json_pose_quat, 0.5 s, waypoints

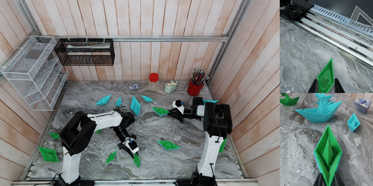R 421 -221 39, 28 90 -33, 95 -30 -1, 19. L 141 4 71, -67 -48 -57, -58 81 0, 20. Camera -141 -28 901, 65 0 -76, -1 -100 -1
{"right": {"position": [0.421, -0.221, 0.039], "rotation": [0.343, -0.659, -0.482, -0.464], "gripper": 0.019}, "left": {"position": [0.141, 0.004, 0.071], "rotation": [0.444, 0.272, -0.842, 0.143], "gripper": 0.020}}

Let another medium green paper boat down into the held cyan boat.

{"right": {"position": [0.421, -0.222, 0.039], "rotation": [0.342, -0.661, -0.482, -0.462], "gripper": 0.035}, "left": {"position": [0.141, 0.004, 0.072], "rotation": [0.443, 0.271, -0.842, 0.144]}}
